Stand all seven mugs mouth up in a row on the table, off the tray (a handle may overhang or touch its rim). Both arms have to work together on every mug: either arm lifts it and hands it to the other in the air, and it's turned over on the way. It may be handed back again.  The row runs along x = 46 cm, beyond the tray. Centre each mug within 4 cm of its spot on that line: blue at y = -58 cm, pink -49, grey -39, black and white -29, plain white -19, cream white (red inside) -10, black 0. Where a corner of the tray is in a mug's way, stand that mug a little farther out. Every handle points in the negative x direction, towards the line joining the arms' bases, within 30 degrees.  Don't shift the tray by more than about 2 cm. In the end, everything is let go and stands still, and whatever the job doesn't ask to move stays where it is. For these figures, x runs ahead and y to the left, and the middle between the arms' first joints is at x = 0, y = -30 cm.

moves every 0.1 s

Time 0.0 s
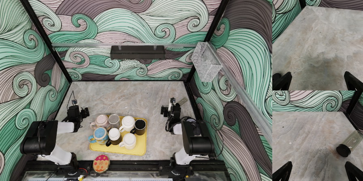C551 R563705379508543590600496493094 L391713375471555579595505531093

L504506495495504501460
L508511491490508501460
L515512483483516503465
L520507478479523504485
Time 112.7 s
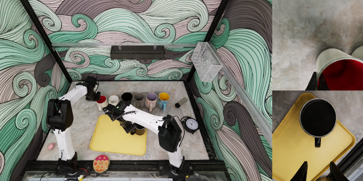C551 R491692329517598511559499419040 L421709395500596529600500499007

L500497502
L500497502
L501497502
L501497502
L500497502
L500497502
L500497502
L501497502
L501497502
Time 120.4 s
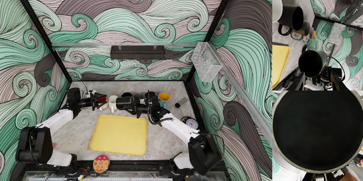C551 R482665350407527524514588454015 L453667368591519537507405530047

R490440500523489522490 L508484481502506488500
R490450498520491517490 L506487487503505493500
R491456498518493513490 L504489491504504496500
R491458497518494512490 L503492493505504497500
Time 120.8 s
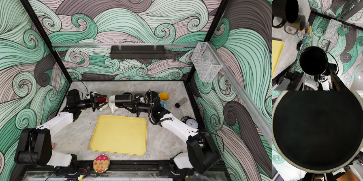C551 R481662351404519522508590457015 L454665366593513535501405532047

R492458498518494511490 L502495493505503498500
R492459498518494510490 L502496494505503499500
R492460498517494510490 L502498494504503499500
R493461499517495509490 L502497495504502499500
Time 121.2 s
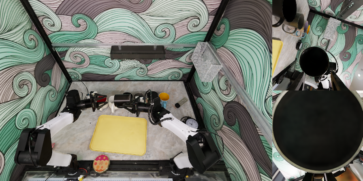C551 R480660350403516519507591459015 L454664365594511533500405530047

R494463500516497509490 L501498496503502500500
R495466502514498508490 L501498498
R497472502512499506490
R498481502509500504490
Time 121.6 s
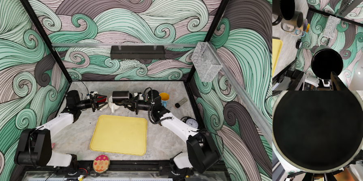C551 R479653350402509518503595468015 L454664364594510532500404528047

R499490502506501503490
R500496501503501501490
hold
R501503501
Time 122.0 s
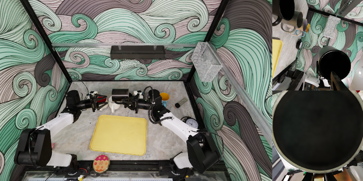C551 R479651351402506518501596472015 L454664364594510532501404527047

R501503501
R501503501
R501503501
R501503500
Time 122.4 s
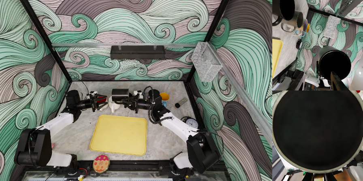C551 R479651351402506518501596472015 L454663364594510532501404528047

R500503500
R500503500
R500503500
R501503501
R501503501
R501503500
R500503500 L502499504500497500500
R500502499 L505498508501494500500
R500502500 L521497508501494500500
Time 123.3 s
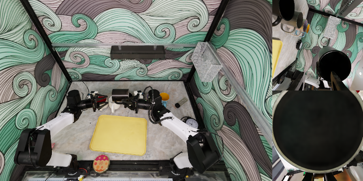C551 R479651351402506518501596472015 L456663364594511533501404527047

L534495507501495500500
L538497503501498499500
L534499502500499499500
L518501506
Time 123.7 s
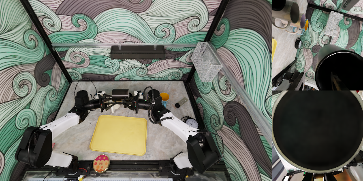C551 R479652351402507518501596472015 L469663362595511530503404527047

L507501508499497499500
L500499509500496499500
L498500508501497499500
L499501507
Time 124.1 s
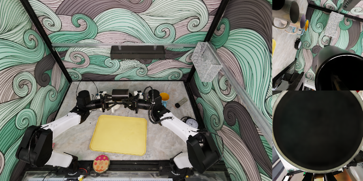C551 R479652351402507518501596472015 L470663363594511531503404527047

L499501506
L499501505
L499500503
L499499502
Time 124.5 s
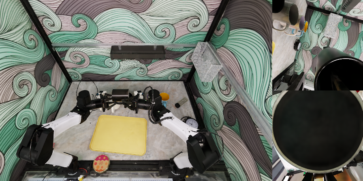C551 R479652351402507518501596472015 L470663364594510533501403526047

hold
hold
L500501500499500500460
L500501499499500500460
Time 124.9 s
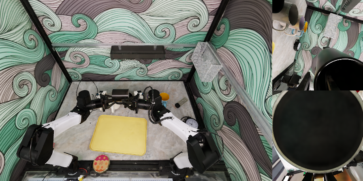C551 R479652351402507518501596473015 L470663364594510533501404528020

L500501500499500500472
L500500499502500501489
R500498502496501501490 L500499500505500501491
R500498502495502502490 L500498500506500502492
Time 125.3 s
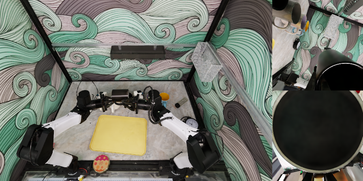C551 R479652350402507517503597476015 L470663364594511532500405533008

R500498502495502502490 L500498500506500502492
R500497502496502502490 L500498501506500501492
R501497502496502502490 L500497501507500501492
R501497503497502501490 L500497501507500501492
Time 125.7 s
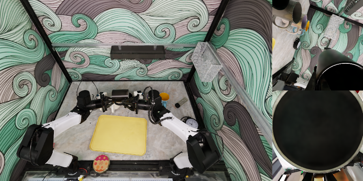C551 R479653350402507517503597475015 L470664364594511532500406533008

R500497502497502501490 L500497500507500501492
R500497502497502501534 L500496500507500501492
R500497502497502501534 L500497500507500501492
R500497501501500500525 L500498499
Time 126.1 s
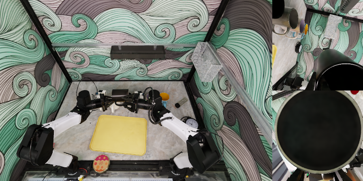C551 R479651352402505521498594467047 L470663365593511535504402520008

R499503496505497498500 L501499497493501497493
R499503496507497497500 L501502495489502497493
R499503496508497497500 L501503495488502497493
R499502496508497497500 L501503495488502497493
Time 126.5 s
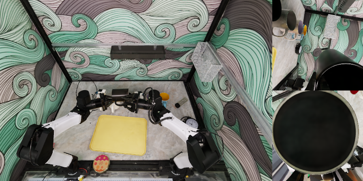C551 R479651352402505521498594467048 L470662365593510535504402518008

R499503496507497497500 L501503495489502497493
R500503496505497497500 L501502496490501497493
R501504496503497498500 L498502494492503498493
R503505496501498498500 L495501493494504498493
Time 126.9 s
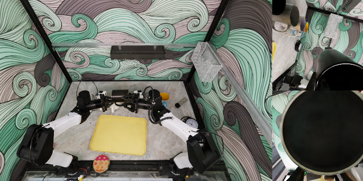C551 R479651351402505518500596472048 L470664364594511532503403526008

R509505494499498498500 L481509494496503503493
R514506493498498498500 L467517496497502507493
R523504493 L455522504500498514493
R530502494 L451525511503496519493
